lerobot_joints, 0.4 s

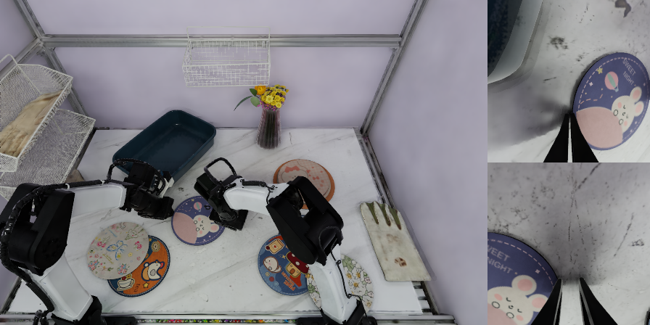R joints 46 119 81 -44 10 65, 306 -28 14, 22 -4 -97, -34 -94 -4, 21. L joints -14 101 52 -21 15 -4, 338 171 16, 26 -35 -90, -27 -92 28, 0. Camera -129 -74 824, 64 1 -76, 0 -100 0
{"right_j1.pos": 45.5, "right_j2.pos": 118.9, "right_j3.pos": 80.7, "right_j4.pos": -43.9, "right_j5.pos": 10.4, "right_j6.pos": 65.2, "right_grip.pos": 23, "left_j1.pos": -14.4, "left_j2.pos": 101.3, "left_j3.pos": 52.0, "left_j4.pos": -20.6, "left_j5.pos": 15.3, "left_j6.pos": -3.6, "left_grip.pos": 0}

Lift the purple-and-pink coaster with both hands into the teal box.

{"right_j1.pos": 45.7, "right_j2.pos": 118.9, "right_j3.pos": 80.5, "right_j4.pos": -40.9, "right_j5.pos": 9.0, "right_j6.pos": 65.1, "right_grip.pos": 25, "left_j1.pos": -8.5, "left_j2.pos": 99.4, "left_j3.pos": 56.2, "left_j4.pos": -23.2, "left_j5.pos": 38.0, "left_j6.pos": -7.6, "left_grip.pos": 14}
